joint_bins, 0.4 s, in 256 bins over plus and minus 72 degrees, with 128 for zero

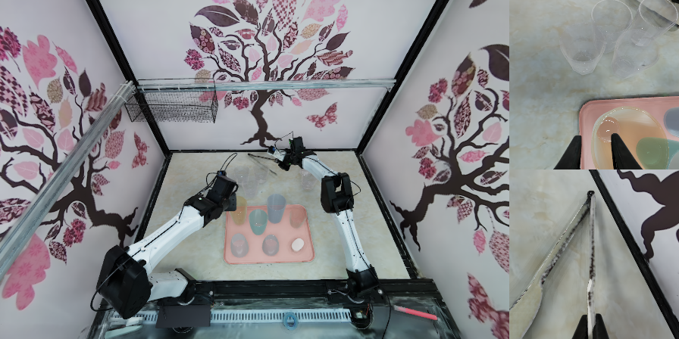R joints 16 152 130 -24 -22 -49, 621 -69 59, 52 53 -67, 85 -40 35, 6. L joints -34 73 54 -34 -16 -27, 309 166 177, 64 -7 -77, -3 -100 7, 26. Camera -138 47 896, 64 0 -77, -1 -100 -1

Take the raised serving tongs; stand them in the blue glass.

128 128 130 126 128 128 0 128 128 128 128 128 128 75
